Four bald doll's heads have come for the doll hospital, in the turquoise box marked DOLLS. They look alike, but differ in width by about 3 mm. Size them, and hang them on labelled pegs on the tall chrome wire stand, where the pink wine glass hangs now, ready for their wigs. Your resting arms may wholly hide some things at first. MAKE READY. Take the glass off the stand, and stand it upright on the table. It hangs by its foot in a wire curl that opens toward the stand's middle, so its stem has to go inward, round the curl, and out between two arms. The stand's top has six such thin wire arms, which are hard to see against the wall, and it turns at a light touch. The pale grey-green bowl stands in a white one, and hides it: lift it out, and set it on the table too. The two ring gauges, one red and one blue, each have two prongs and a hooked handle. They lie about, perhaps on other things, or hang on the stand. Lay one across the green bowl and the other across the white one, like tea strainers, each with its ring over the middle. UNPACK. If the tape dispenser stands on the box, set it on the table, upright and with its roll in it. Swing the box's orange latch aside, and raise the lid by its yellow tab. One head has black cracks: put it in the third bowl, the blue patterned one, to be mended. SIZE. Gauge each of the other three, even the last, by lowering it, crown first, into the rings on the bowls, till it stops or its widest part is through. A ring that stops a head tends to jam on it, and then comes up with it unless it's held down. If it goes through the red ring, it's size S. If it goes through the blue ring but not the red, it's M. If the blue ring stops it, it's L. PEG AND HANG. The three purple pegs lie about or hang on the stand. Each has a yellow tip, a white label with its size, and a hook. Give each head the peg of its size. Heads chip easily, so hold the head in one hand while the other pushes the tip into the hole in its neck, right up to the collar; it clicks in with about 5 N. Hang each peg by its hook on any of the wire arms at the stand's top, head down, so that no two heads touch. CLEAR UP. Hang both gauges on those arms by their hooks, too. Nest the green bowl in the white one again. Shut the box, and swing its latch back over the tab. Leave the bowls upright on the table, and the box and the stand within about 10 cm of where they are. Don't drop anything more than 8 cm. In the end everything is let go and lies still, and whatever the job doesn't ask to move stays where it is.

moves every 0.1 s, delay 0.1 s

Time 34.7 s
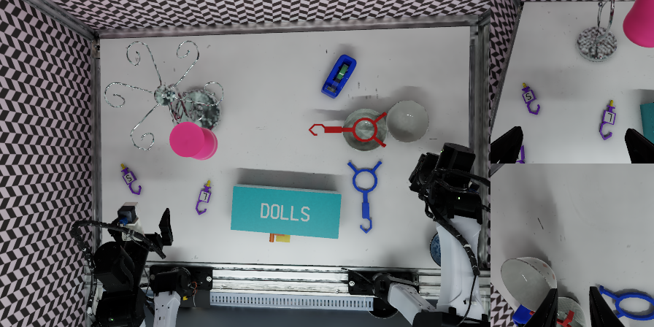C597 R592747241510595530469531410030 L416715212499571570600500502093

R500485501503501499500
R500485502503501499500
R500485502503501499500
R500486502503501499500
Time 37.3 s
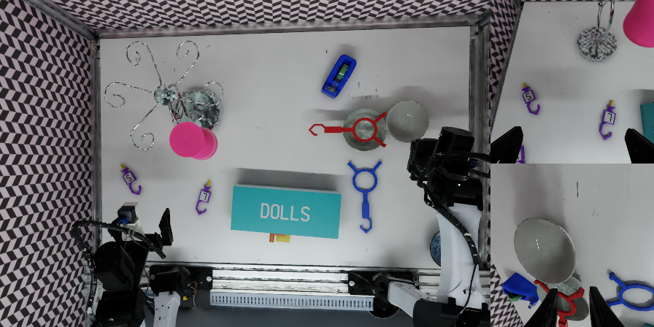C597 R585741252501594534499534406030 L416715212499571570600500502093

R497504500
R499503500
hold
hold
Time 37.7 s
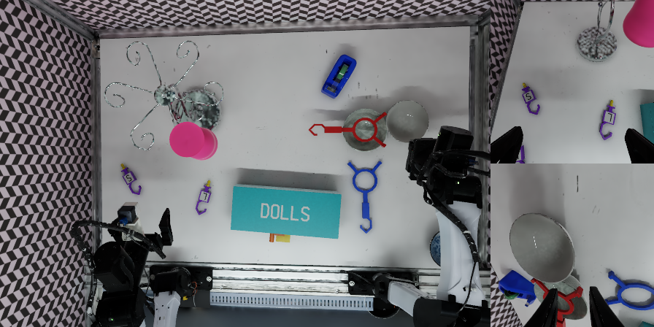C597 R584742252499594533500533406030 L416715212499571570600500502093

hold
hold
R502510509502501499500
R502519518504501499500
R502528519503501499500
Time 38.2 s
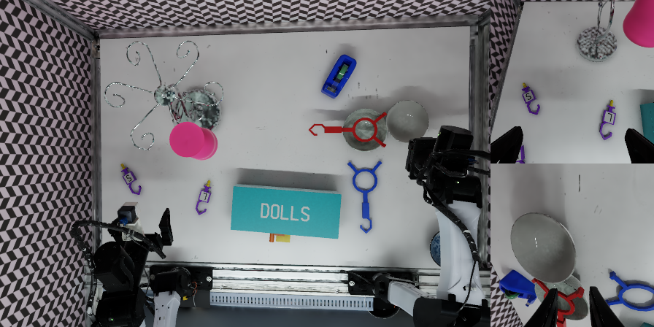C597 R584744254499594534501534406030 L416715212499571570600500502093

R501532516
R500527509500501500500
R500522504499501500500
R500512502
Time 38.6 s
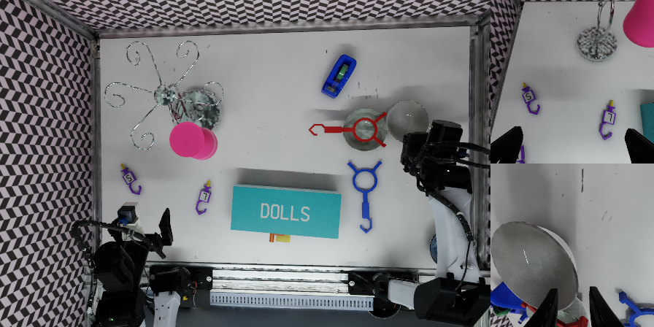C597 R584753256499594533501533406030 L416715212499571570600500502093

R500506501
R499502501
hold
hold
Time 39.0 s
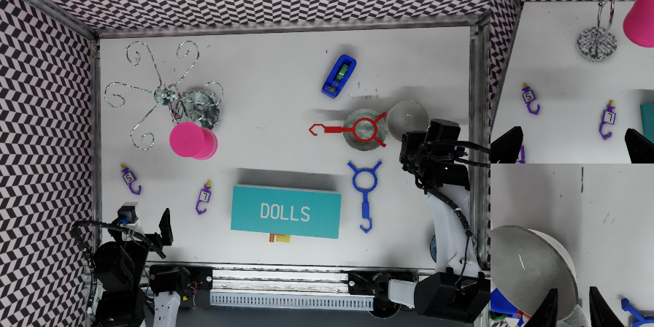C597 R585755257499594533501533406030 L416715212499571570600500502093

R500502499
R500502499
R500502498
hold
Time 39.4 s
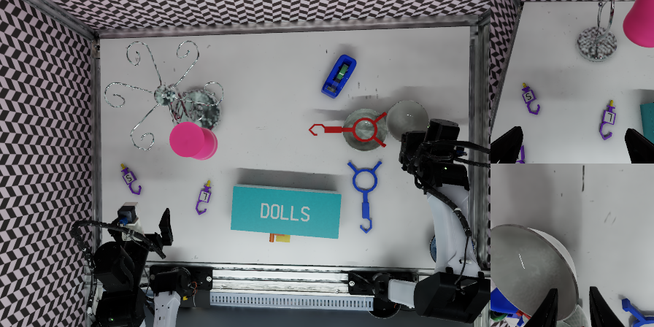C597 R584755257499594533501533406030 L416715212499571570600500502093

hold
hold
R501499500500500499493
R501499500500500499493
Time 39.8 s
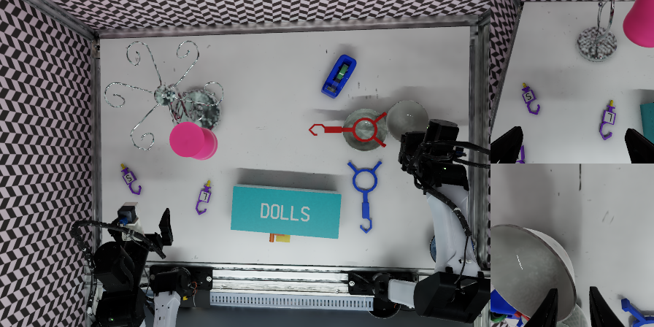C597 R584756257499594533500533406029 L416715212499571570600500502093

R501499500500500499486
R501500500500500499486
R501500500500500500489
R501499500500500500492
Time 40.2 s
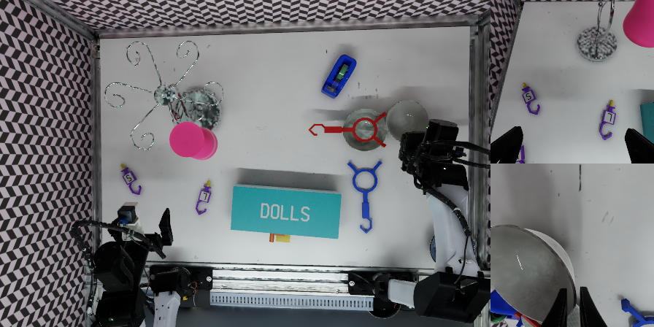C597 R584756257499594533500533406010 L416715212499571570600500502093

R501500500500500500494
hold
hold
hold
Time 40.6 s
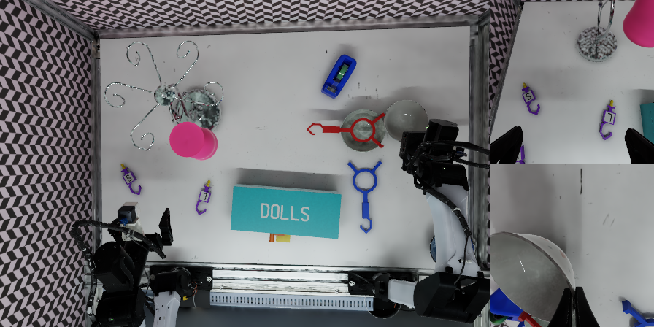C597 R585755257500594533500533406003 L416715212499571570600500502093

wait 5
R507494494498498501498
R515488489496496501498
R521477480498499501498
R525468471500504499498
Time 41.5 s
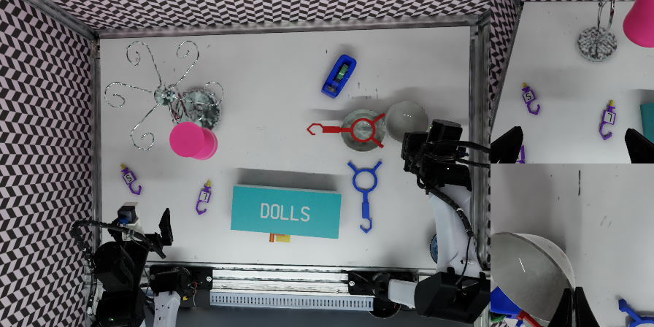C597 R586755255498595531501531405003 L416715212499571570600500502093

R520470455503510498498
R513473443506514497498
R507481430505516497498
R506486426503518497498
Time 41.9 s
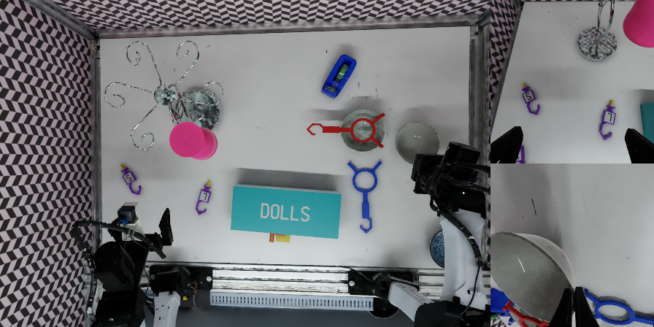C597 R590751238499596528493528404003 L416715212499571570600500502093

R507490434503516497498
R507491443503515497498
R508491463505511496498
R508490478506508496498
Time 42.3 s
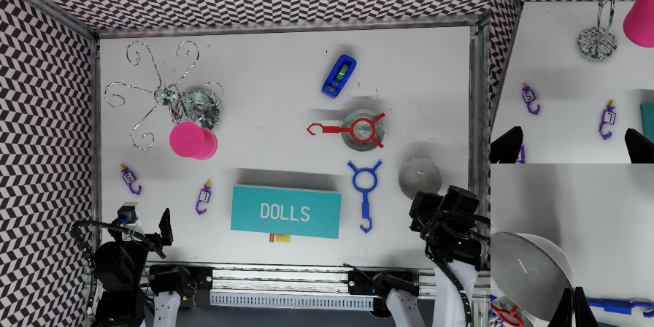C597 R590750215502596527481527406003 L416715212499571570600500502093

R509491493506506496498
R508492500505504496498
R508493504505504496498
R507492504504503496498
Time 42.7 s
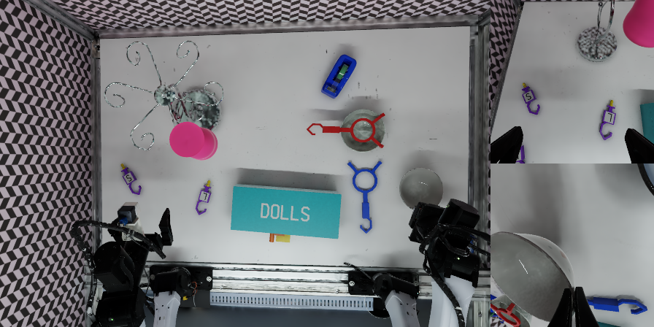C597 R590749210504596528478529407003 L416715212499571570600500502093

R508492504505503496498
R508491505505503496498
R507492505505503496498
R506494505504502497498
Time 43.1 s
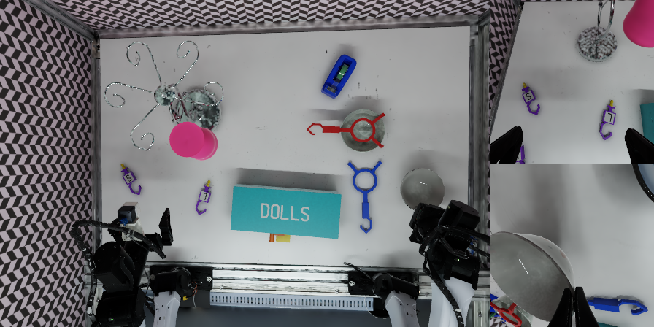C597 R591748210505595530477530407003 L416715212499571570600500502093

R504497505502501498498
R502498503
R501499502
R501499502
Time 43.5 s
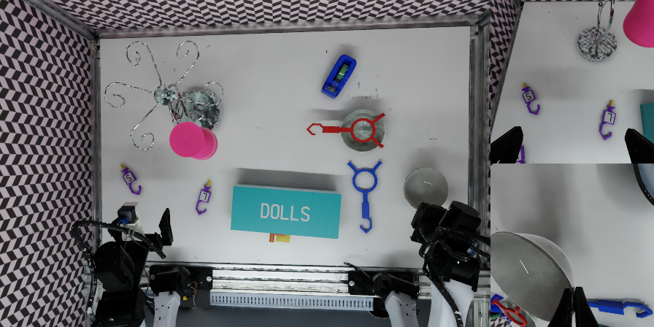C597 R592748211508595532476533408003 L416715212499571570600500502093

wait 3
R503507506504500498498
R506514512508501495498
R503523505505500496498
R498526496500500498498
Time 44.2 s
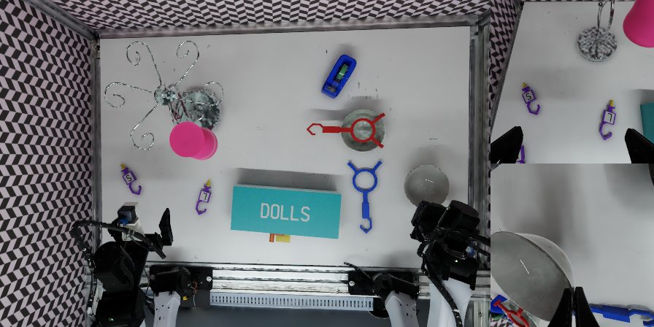C597 R593750212510593534476536410003 L416715212499571570600500502093

R498515496
R498507499
R498503501
R497503500
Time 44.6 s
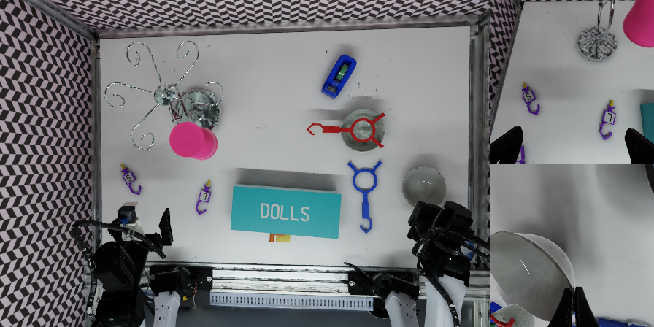C597 R594755211511593534476536410003 L416715212499571570600500502093

R496504499
R496504498
R497504498
R499502498
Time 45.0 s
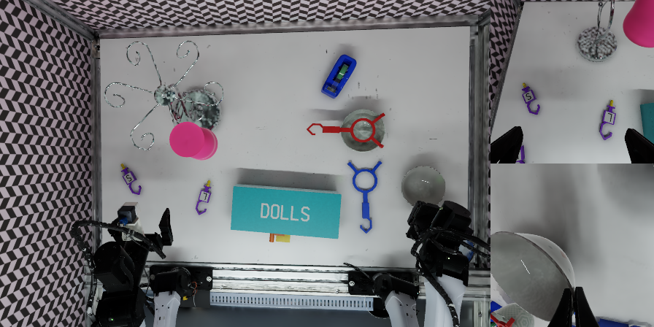C597 R593755212511593534477536410003 L416715212499571570600500502093

hold
hold
hold
R498501496498500501528
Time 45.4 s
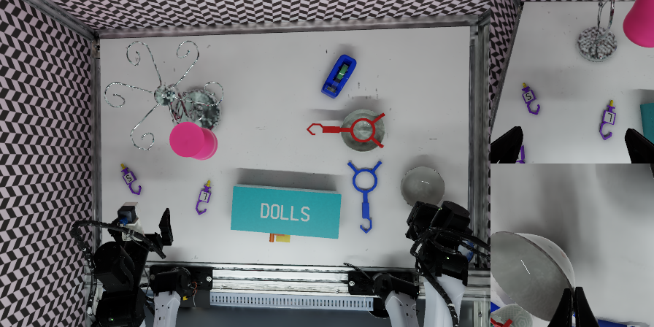C597 R593756211511593534477536410003 L416715212499571570600500502093

R497502491496500502528
R495491485495498501518
R494480478494496500500
R491475480495487495500
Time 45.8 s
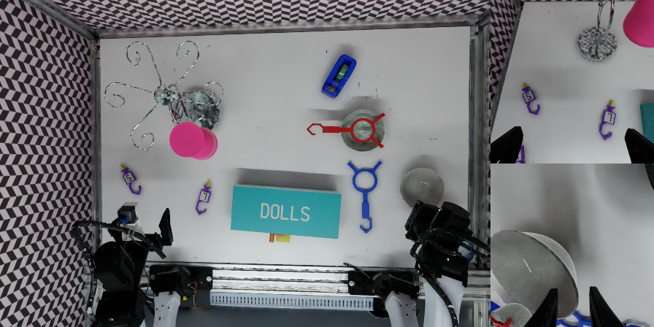C597 R593754210511593534477536410030 L416715212499571570600500502093

R489475485497477489500
R483489488497465484500
R479499490496456480500
R476507488495452478510
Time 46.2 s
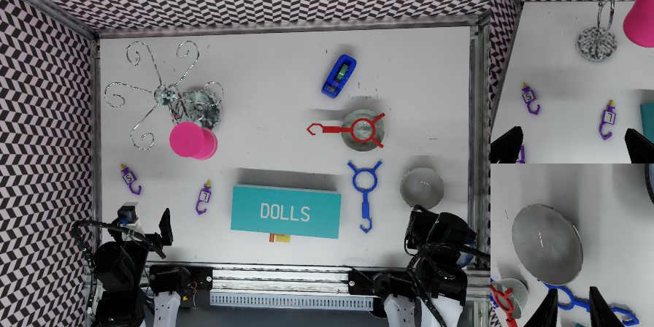C597 R589746209513590541501541409030 L416715212499571570600500502093

R475513486494451477510
R476513487495451476506
R476511489496451476500
R476511490496451476500
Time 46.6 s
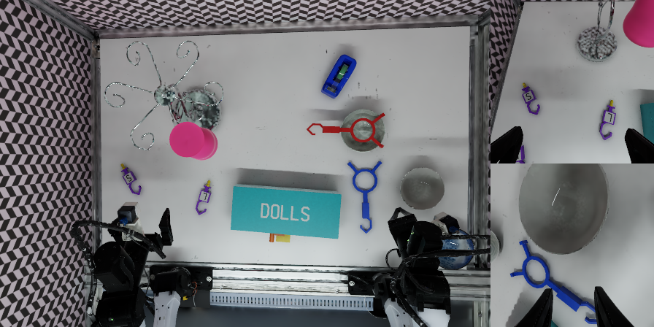C597 R579748206510588547552535422040 L416715212499571570600500502093

R476511491496451476500
R477511491497451476500
R476511491498452476500
R477511491498455478500
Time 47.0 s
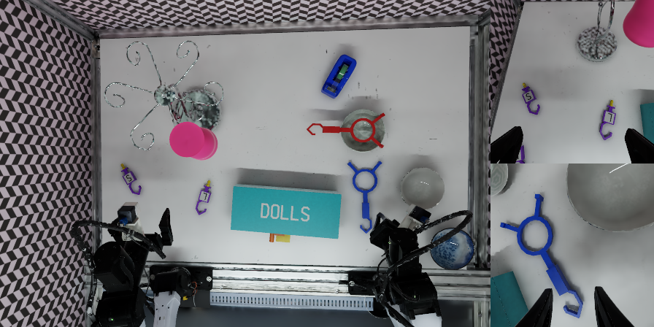C597 R570751204504586550589520459040 L416715212499571570600500502093

R478510491498459480500
R485509492498471486500
R489508493497480491500
R496507494497489494500
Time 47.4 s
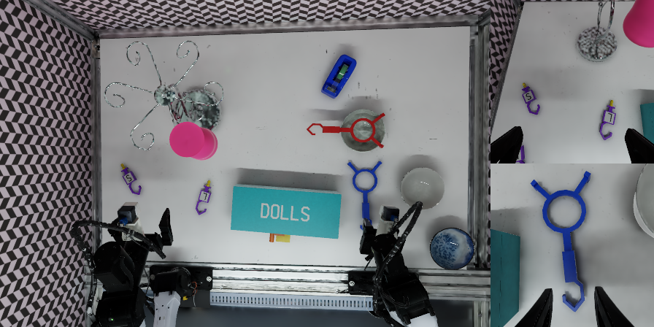C597 R563752201498586552600505496040 L416715212499571570600500502093

R498505496498494496500
R500505496498496497500
R501505496497497498500
R502505496497498498500
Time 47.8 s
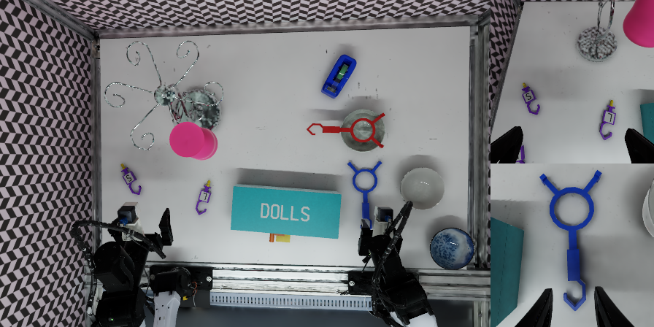C597 R561752201497585552600502502040 L416715212499571570600500502093

R502505496497498498500
R501504496497499499500
R501504497
R501504497
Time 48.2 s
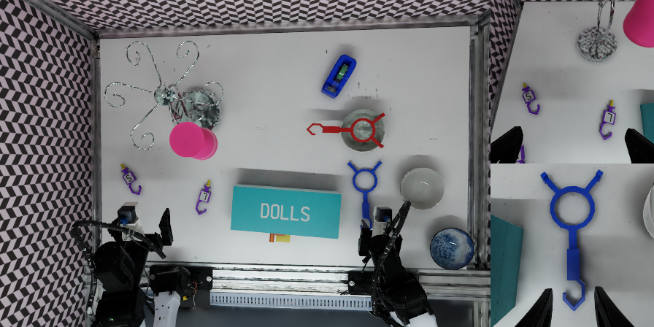C597 R561753201497586551600501504040 L416715212499571570600500502093

R500503497
R500502497
R500501498
hold
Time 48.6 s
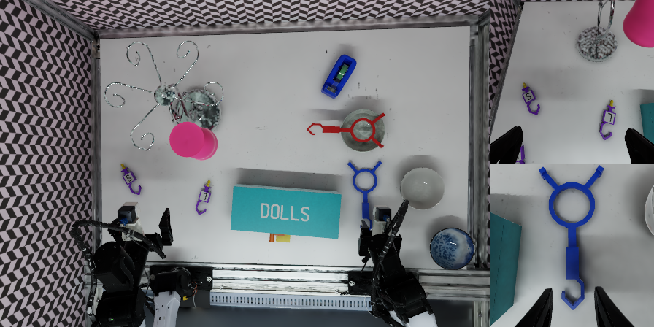C597 R562753200498587550600501504040 L416715212499571570600500502093

hold
hold
hold
hold
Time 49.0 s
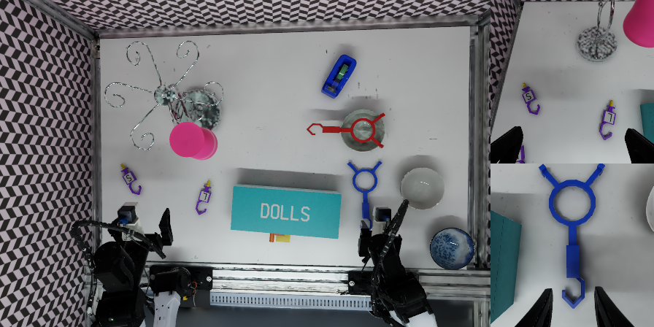C597 R562754200497587549600501504040 L416715212499571570600500502093

R496505513505500501500
R492511526508500503500
R492520530508500502500
R493522531508500502500
R496520522505500501500
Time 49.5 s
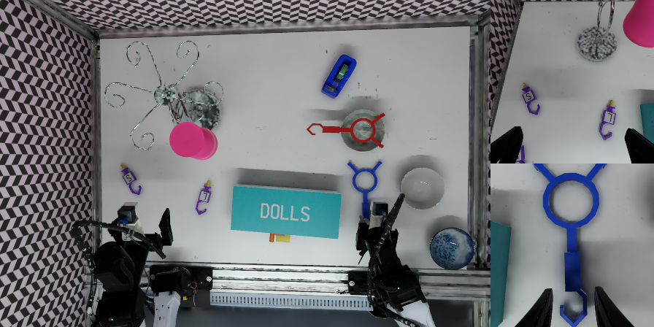C597 R561761203498588548600500503040 L416715212499571570600500502093

R499518514502501500500
R499507511
R498501509503499501500
R499501504
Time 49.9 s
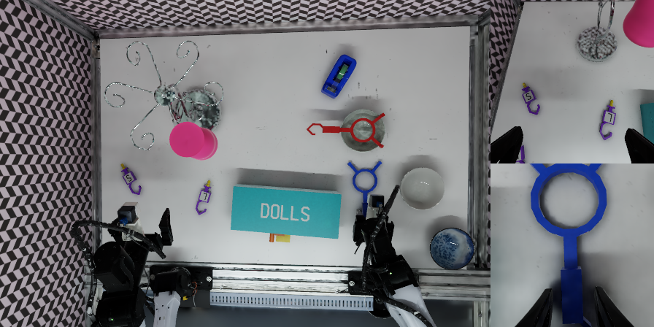C597 R561767206499588548600500502040 L416715212499571570600500502093

R499501502
hold
hold
R500501500500500500460
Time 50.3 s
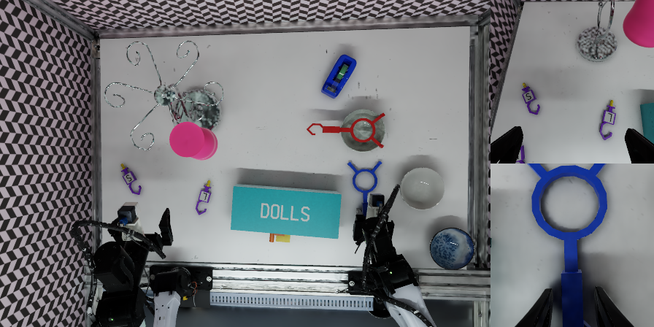C597 R561767207499587549600500502040 L416715212499571570600500502093

R500501500500500500460
R501501499500500499483
R501501499500500499484
R501501499499500499483
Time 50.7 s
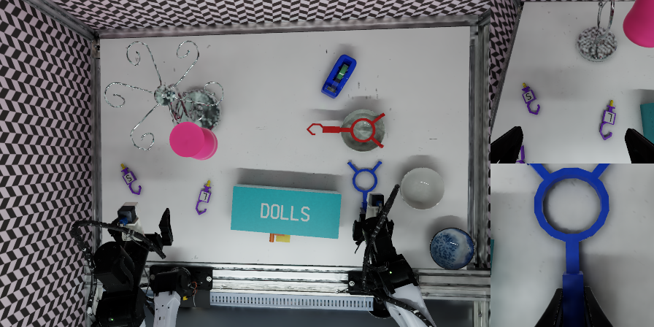C597 R561767207498587549600501503018 L416715212499571570600500502093

R501501498
R501501499
hold
R501501499
hold
R509491490496505497490
R516481482492509495490
R524458481497521494490
R529440484504532494490
R527428495513542497490
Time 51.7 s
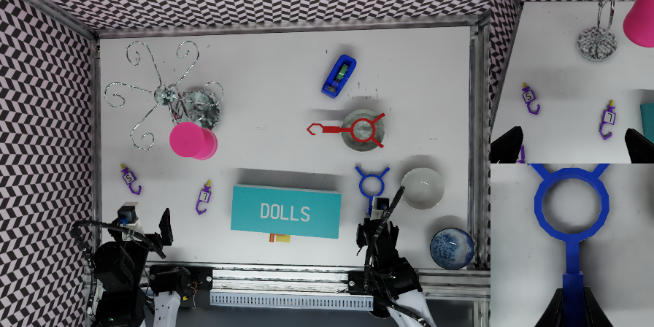C597 R565761203507590544600495494018 L416715212499571570600500502093

R525425503518549499490
R522443510514553502490
R520459516511555504490
R519478520505555505490
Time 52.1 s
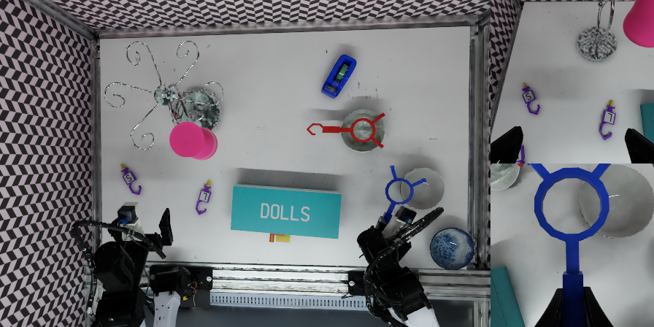C597 R569742204526585547589497455018 L416715212499571570600500502093

R517485523503555506490
R518486524504551506490
R516485524504547504490
R513487521504534502490
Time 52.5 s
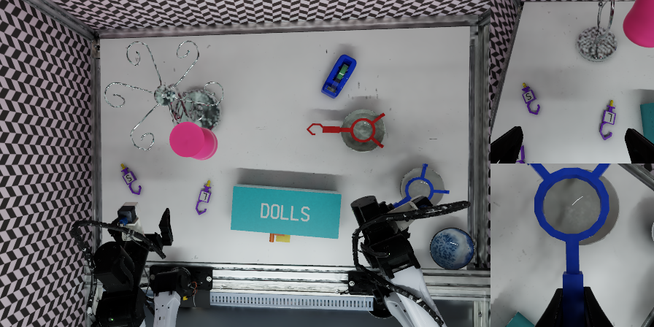C597 R573741212543587525556496418018 L416715212499571570600500502093

R509489519504523501490
R506490510504513501490
R504490505504508501490
R503490502503505500490
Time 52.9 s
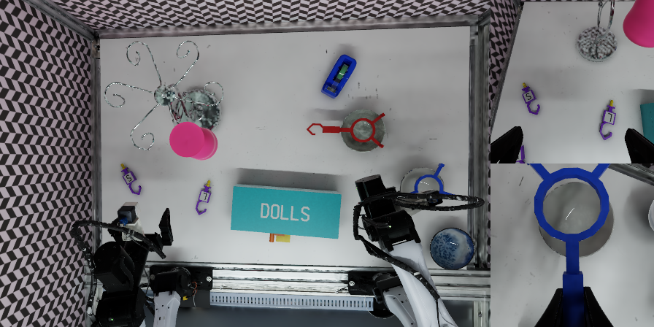C597 R575741217546587515537497407018 L416715212499571570600500502093

R502490502503504500490
R501490502503503500490
R501490503503503500490
R502492502503503500490
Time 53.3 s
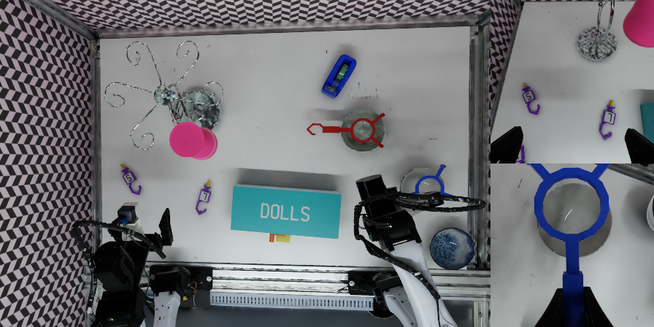C597 R575740217546587515535498407018 L416715212499571570600500502093

R502495501
R502497500
R501498500
R501498501
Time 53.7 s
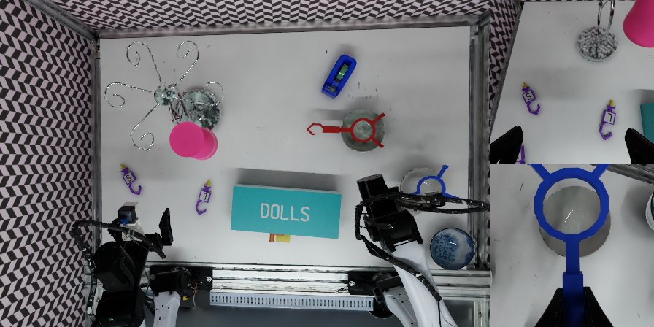C597 R576739218546587515533499406018 L416715212499571570600500502093

R501498501
R501498501
R501498501
R501498501
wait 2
R500509505503499500490
R499520509506499501490
R500531507505499501490
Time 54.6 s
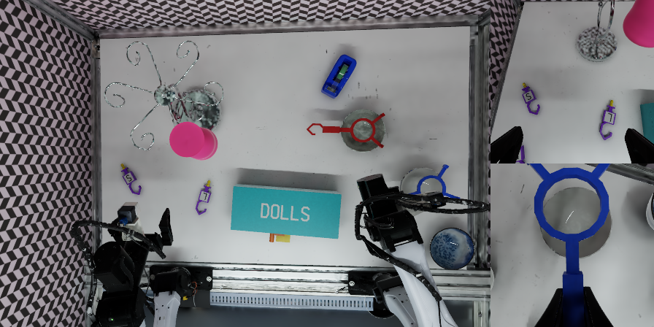C597 R576739218546587517533500406018 L416715212499571570600500502093

R501539502
R501534498500499500490
R502529495497499499490
R501519497497499500490
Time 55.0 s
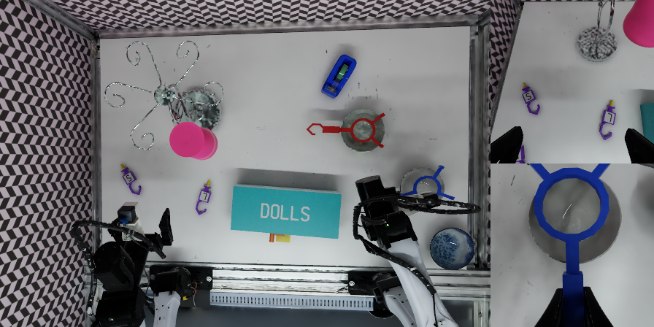C597 R576748217546587518533502405018 L416715212499571570600500502093

R500515498497499500490
R500512498497499500490
R500511497497498500490
R500512496496498499490
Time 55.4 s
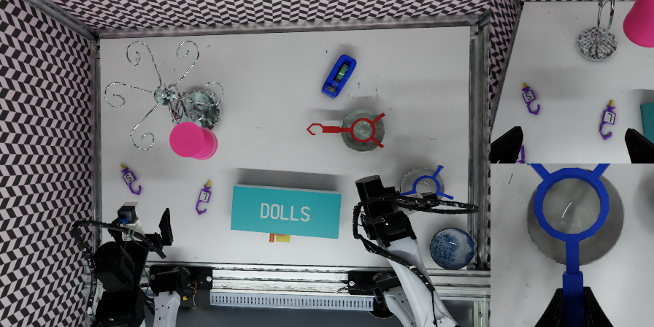C597 R577749218546587518532503405018 L416715212499571570600500502093

R500512496496498499490
R500510497497499499490
R499505498
R499502500
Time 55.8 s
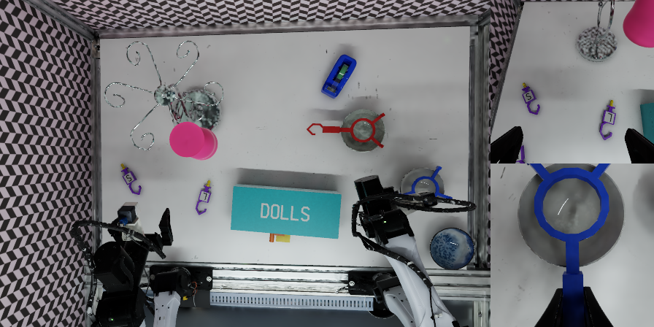C597 R577752217547587516533500406018 L416715212499571570600500502093

hold
hold
hold
hold
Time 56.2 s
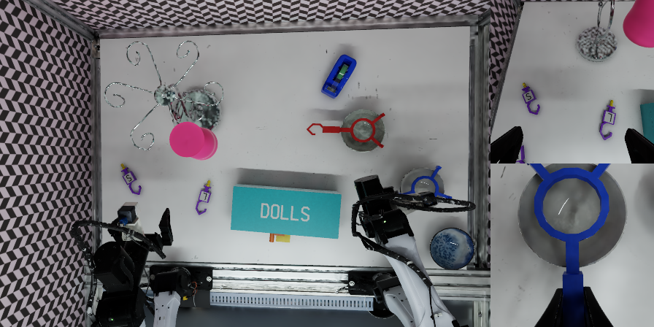C597 R577752217547587516533500406018 L416715212499571570600500502093

R499504500
R497508502501500501490
R499507497499501500523
R501503491497502500523
R495487491498502499520
R489475489
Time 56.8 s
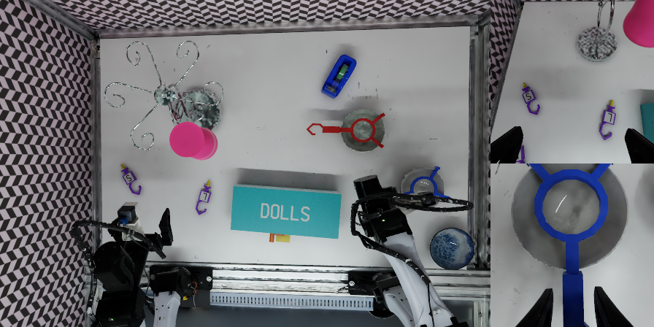C597 R577754216548587515533498406039 L416715212499571570600500502093

R470464506508491501500
R455458524517482504500
R438455534526471507500
R427453541532463508500
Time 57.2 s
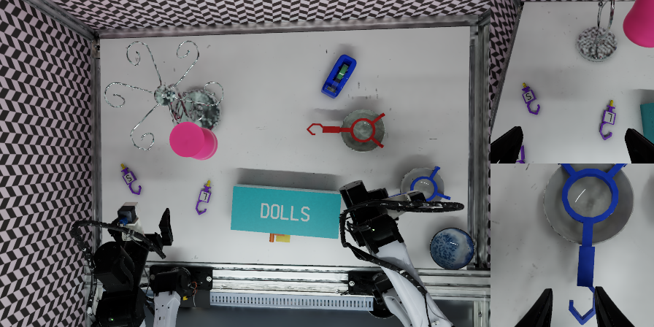C597 R568746218544585527545505411040 L416715212499571570600500502093

R418451542535457510540
R414450541536455511540
R413450537536454510534
R409446536537452511514
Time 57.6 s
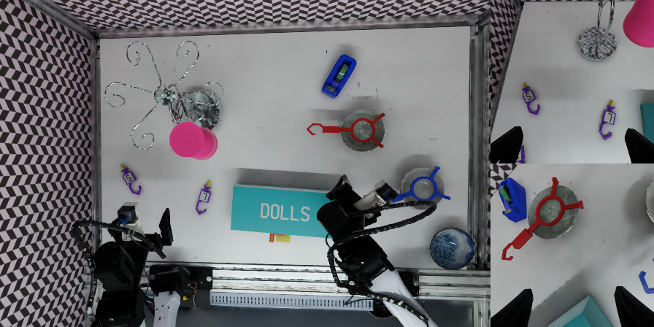C597 R545734228517574565576533443083 L416715212499571570600500502093

R407442532538450511508
R405436529540449513500
R405432524541448513500
R405432519542447513500
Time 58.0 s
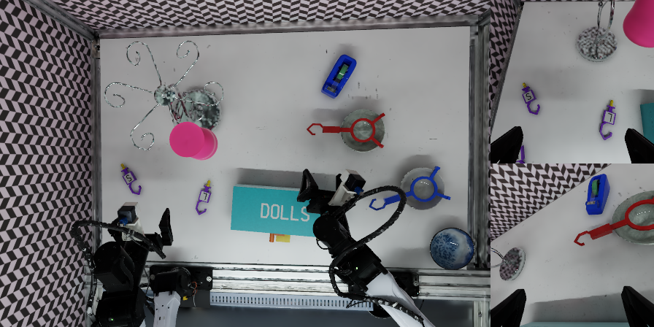C597 R522725237479551583588548492093 L416715212499571570600500502093

R407436515542446512500
R411437511542446513500
R417440511543448515500
R419436509544447517500
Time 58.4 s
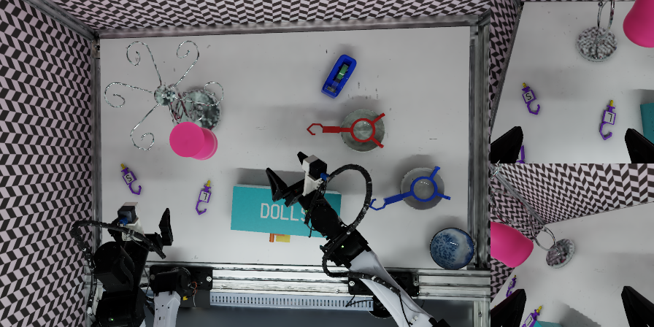C597 R498720244439527575576548544093 L416715212499571570600500502093

R425443506545448518500
R434454501545449518500
R449475495543453515500
R462493489542456512500
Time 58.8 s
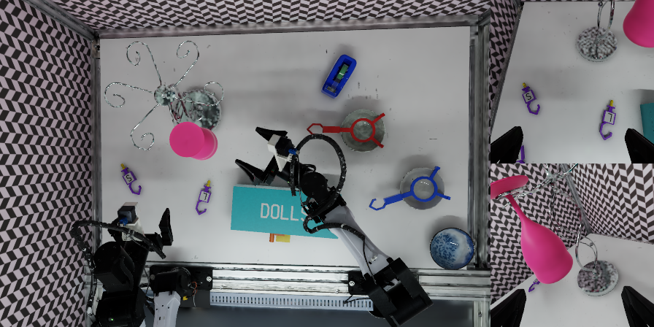C597 R475716254411499546542538583093 L416715212499571570600500502093

R478508483538462509500
R488517481535468506500
R496517484525477504500
R499514490517485503500
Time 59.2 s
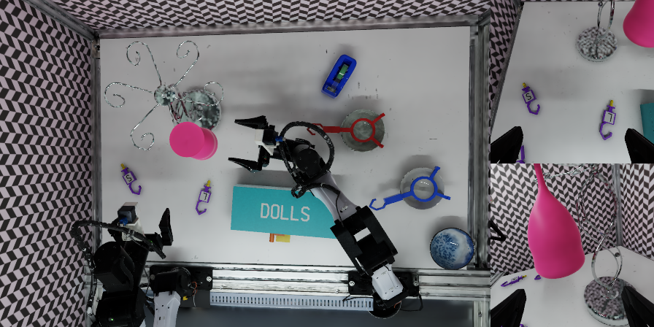C597 R467728256402484512510515598093 L416715212499571570600500502093

R500502492512490502500
R500494492510493502500
R501490492508494502500
R501490493507495502500
